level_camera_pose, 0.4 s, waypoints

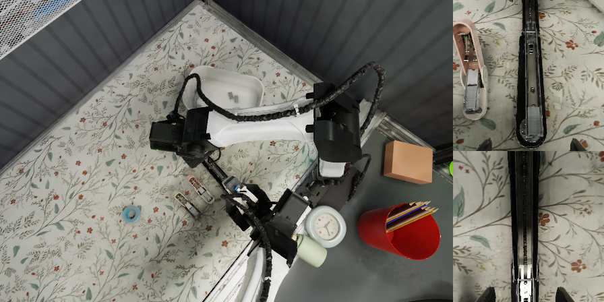R -75 683 198, -8 98 18, 75 -6 66, 41. L 30 685 72, -45 68 57, 76 -4 65, 59. Camera 760, 0 96 27, 100 0 0
R481671300492598518575494566041 L507671268455568557576496565059

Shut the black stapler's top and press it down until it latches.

R471670310488598518575497567042 L508671270450565557575500566060
